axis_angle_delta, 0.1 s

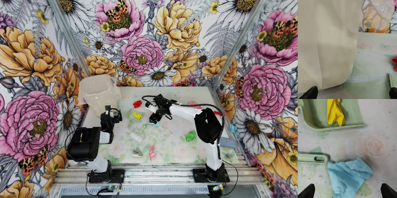R 374 20 71, 22 39 -89, 85 -53 -2, 87. L 395 319 113, 96 6 -27, 6 -100 2, 94. Camera -128 56 880, 64 0 -77, 0 -100 -1

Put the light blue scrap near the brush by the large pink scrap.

right position: -0.4 -1.5 1.3; rotation: 0.58 -0.72 0.38 4.0; gripper: 9.4
left rotation: 0.32 -0.93 -0.17 0.1; gripper: 9.4
